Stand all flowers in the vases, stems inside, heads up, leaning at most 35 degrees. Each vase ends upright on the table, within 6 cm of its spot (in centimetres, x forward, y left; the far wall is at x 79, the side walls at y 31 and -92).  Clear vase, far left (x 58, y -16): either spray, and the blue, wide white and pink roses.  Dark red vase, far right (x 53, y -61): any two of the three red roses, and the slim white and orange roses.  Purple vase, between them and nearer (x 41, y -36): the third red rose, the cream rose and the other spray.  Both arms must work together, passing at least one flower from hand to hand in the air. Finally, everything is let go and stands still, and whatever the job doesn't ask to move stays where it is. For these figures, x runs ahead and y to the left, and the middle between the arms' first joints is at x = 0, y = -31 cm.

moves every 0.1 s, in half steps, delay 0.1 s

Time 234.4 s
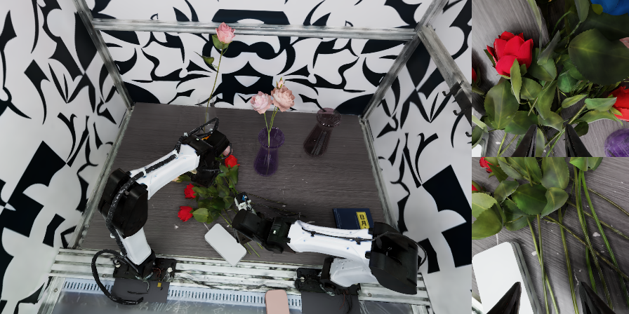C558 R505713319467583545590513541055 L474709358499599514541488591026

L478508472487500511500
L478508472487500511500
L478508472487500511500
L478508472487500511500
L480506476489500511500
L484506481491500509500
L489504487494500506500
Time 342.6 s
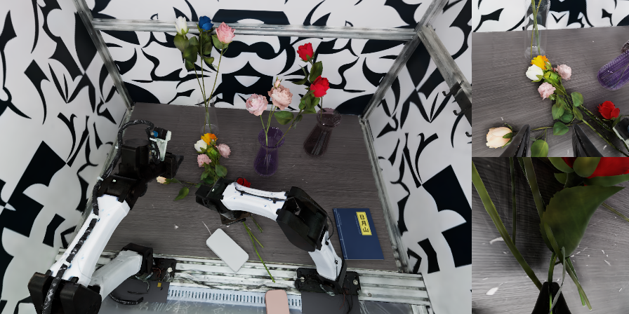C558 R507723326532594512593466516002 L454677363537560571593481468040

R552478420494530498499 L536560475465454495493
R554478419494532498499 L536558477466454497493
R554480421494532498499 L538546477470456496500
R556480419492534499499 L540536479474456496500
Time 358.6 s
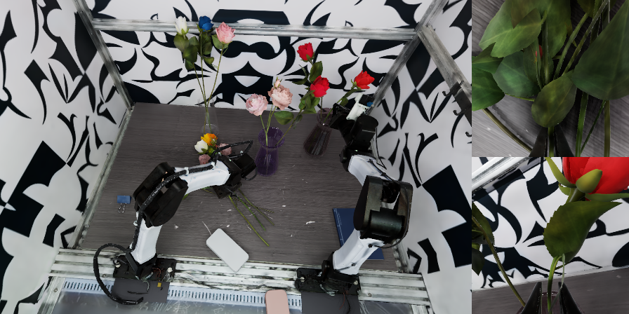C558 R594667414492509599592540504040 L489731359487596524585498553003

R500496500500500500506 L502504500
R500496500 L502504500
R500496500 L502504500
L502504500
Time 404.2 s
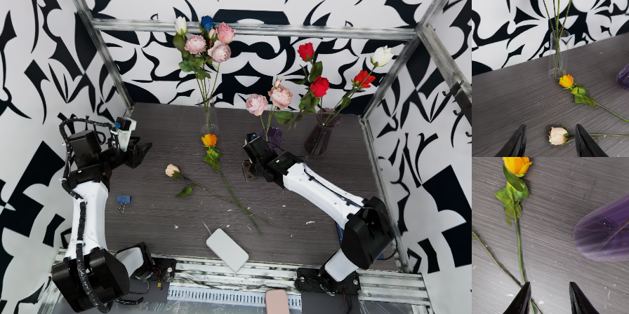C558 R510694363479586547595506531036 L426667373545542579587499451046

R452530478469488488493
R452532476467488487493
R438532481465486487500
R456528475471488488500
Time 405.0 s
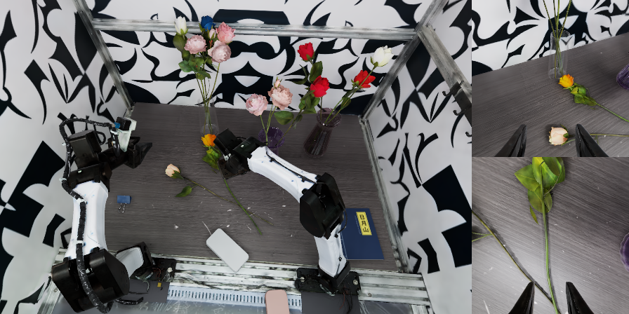C558 R493705366482595527592506538029 L426667373545542579587499451046

R496524470479494488500
R502518470481496489500
R506512471485496489500
R508514473485496489500
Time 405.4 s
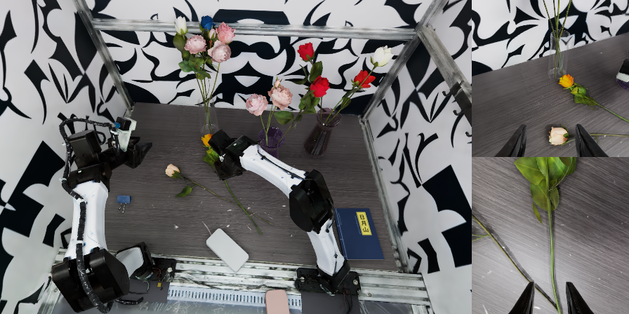C558 R491710366485596522592506539029 L426667373545542579587499451046

R508516475485498489500
R508516475487498489500
R510516475487498489500
R510510475487498491500
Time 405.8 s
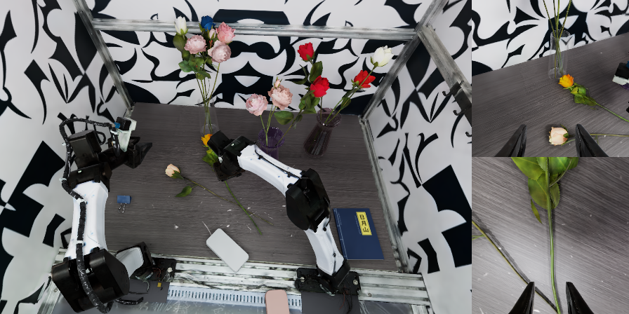C558 R491712366486597520592505539029 L426667373545542579587499451046

R510504475489498491500
R510500475489498493500
R510496475489498493500
R508496475489498493500
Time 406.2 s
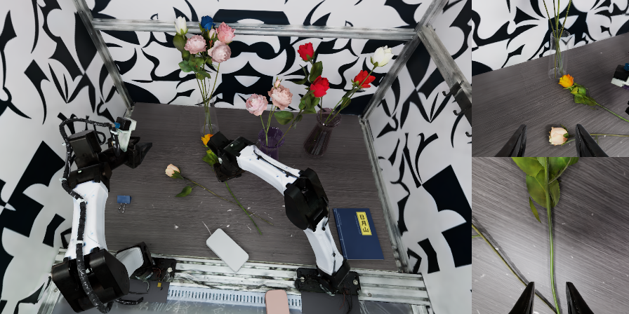C558 R491713365487597519592505539029 L426667373545542579587499451046

R510496477489498493500
R510498475489498493500
R510500475489498493500
R510500475489498493500
R510500475489498493500
R510500475489498493500
R510500475489498493500
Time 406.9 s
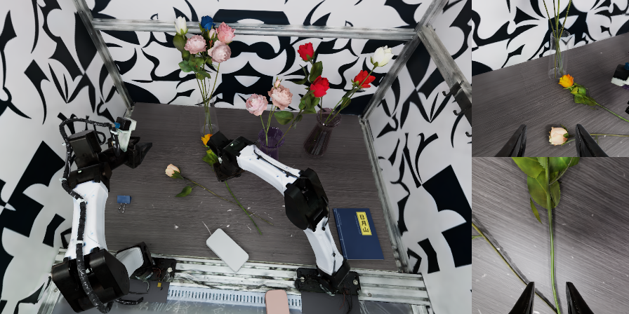C558 R491713365487597519592505539029 L426667373545542579587499451046

R510500477491498493500
R509500481493498493500
R509502485494498494500
R507500491
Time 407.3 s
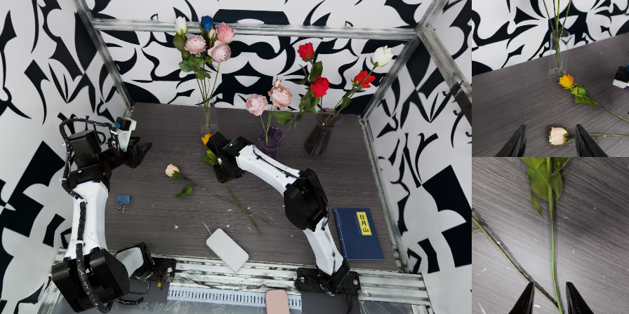C558 R491713363488598516592504540029 L426667373545542579587499451046

R507502493
R507502493
R508502495
R508502495
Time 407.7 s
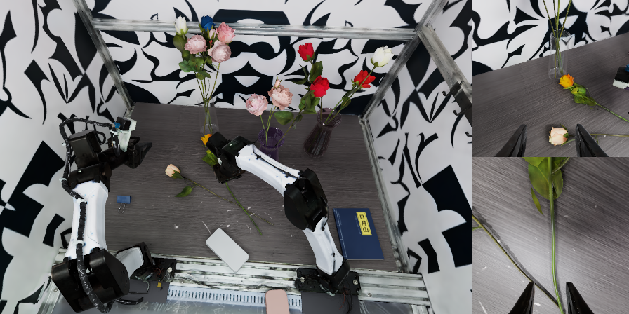C558 R491713363489598516592504540029 L426667373545542579587499451046

R508502495
R508502495
R508502495
R506500496
R504500498
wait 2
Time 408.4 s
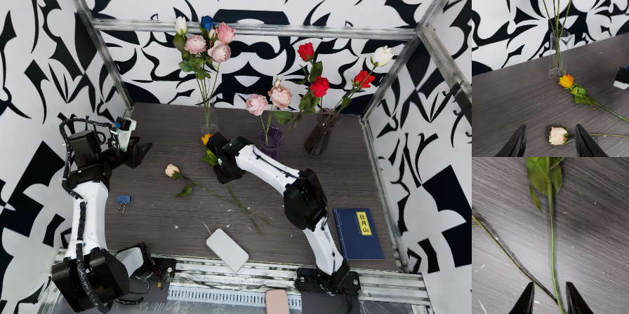C558 R492713363490598515592504540029 L426667373545542579587499451046

hold
R502516502498500498500
R500530502496500496500
R500550502493500493500
R500558504491500493500
R498552506494500494500
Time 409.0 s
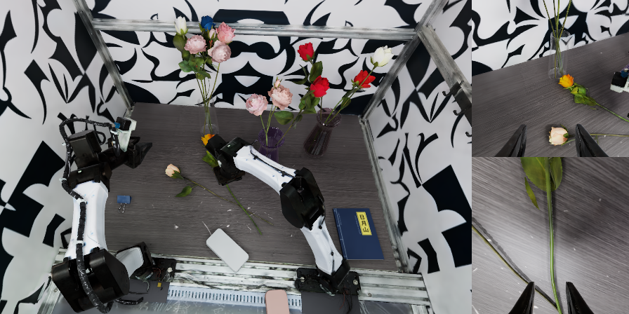C558 R492721362494599510592501540029 L426667373545542579587499451046

R498540506496500496500
R497528508498500498500
R495520510
R495518510500500500500
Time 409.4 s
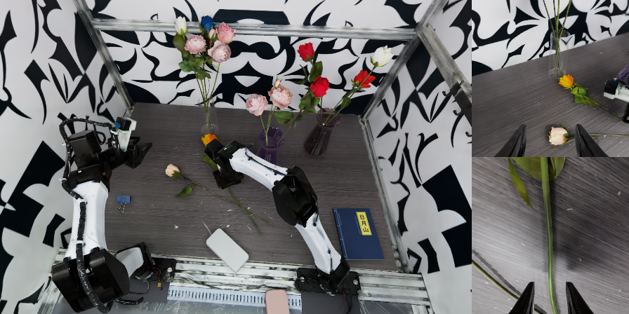C558 R492726362496600507592500540029 L426667373545542579587499451046

R497518508
R496512506
R498512506500500498500
R498514506
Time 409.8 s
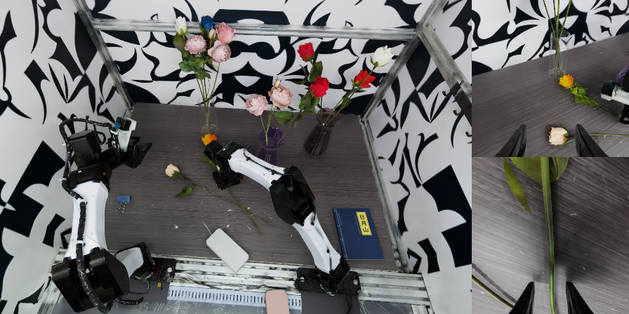C558 R491728363497600507592500540029 L426667373545542579587499451046

R500518506
R504514502
R502508502
R502506502
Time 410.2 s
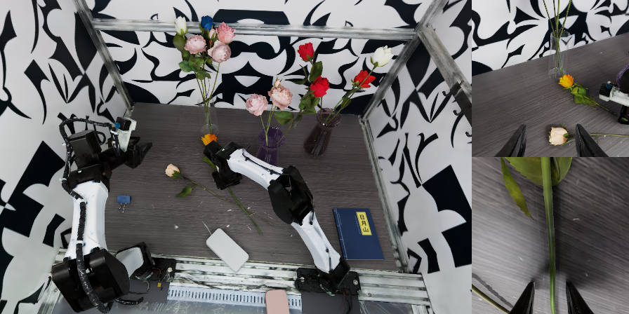C558 R491729363497600506592500540029 L426666373545542579587499451046

R502506502
R502506502
R502506502
R502506502
R504506502
R504506500
R506506498
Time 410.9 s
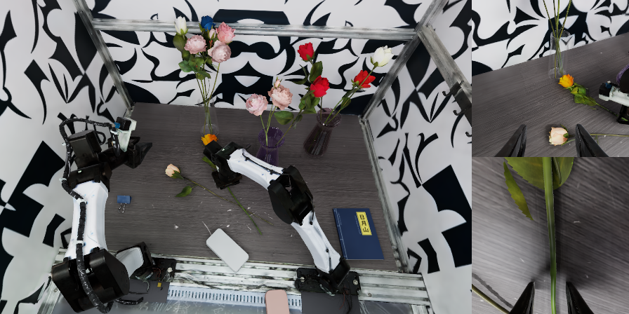C558 R491729363497600507592500540029 L426666373545542579587499451046

R506506498
R506506498
R506506498
R506506498
R506506498
R506506498
R506506498
R506506498
R506506496
R504506496
R504504496
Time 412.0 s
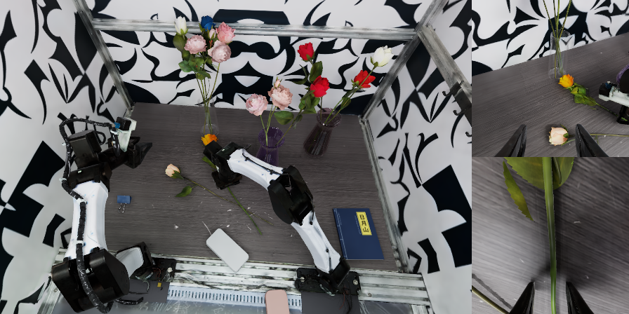C558 R491730363497600507592500540029 L426666373545542579587499451046

hold
R502502498
R502502498
R502502500
R504502500498500498471
R504502500498500498471
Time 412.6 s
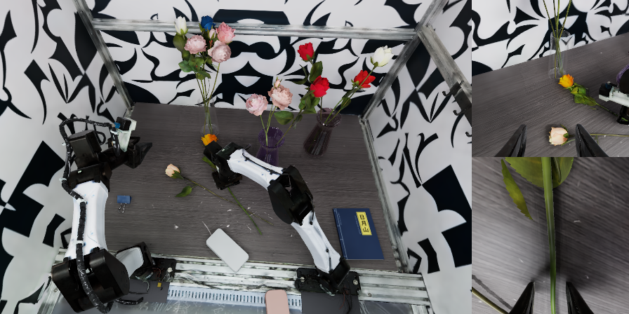C558 R491730363497600507592500539011 L426666373545542579587499451046

R502502498498500498489
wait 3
R504488494500500502499
R505474492504500504499
R511444485511500507499
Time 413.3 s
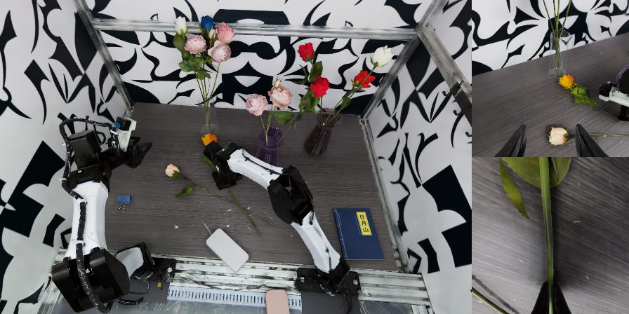C558 R491730363497600507592500540002 L426666373545542579587499451046

R516414479515500509499
R515378481519500515499
R505346488528500518499
R511332491534500521499
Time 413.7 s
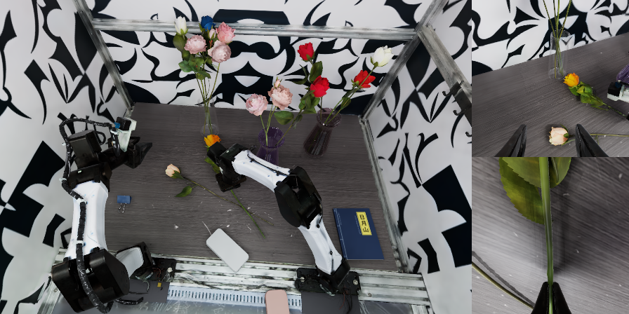C558 R495721359494599510592501540002 L426666373545542579587499451046

R525334486536500521499
R549344488538502521499
R562350497544502523499
R573350506550502526499
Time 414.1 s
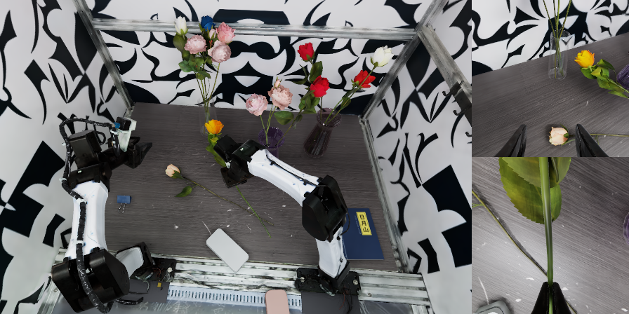C558 R501701355486596523591503541002 L426666373545542579587499451046

R579346514554502528499
R582342520558502527499
R580342520561500529499
R578344516560500527499
